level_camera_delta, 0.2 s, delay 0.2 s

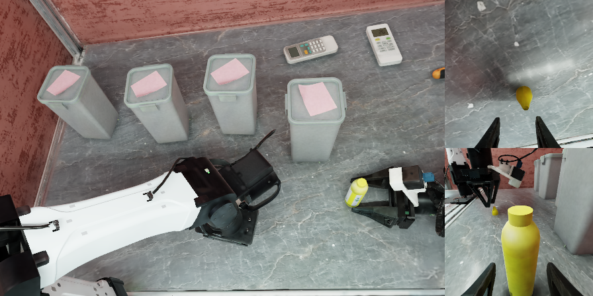R 163 661 228, -98 8 16, 16 1 99, 56. L -82 654 166, 4 100 2, 96 -4 -26, 36. Camera 697, -14 87 47, 99 16 0

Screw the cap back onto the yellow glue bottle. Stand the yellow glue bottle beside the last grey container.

R500500500500500500501 L515489512506501493499
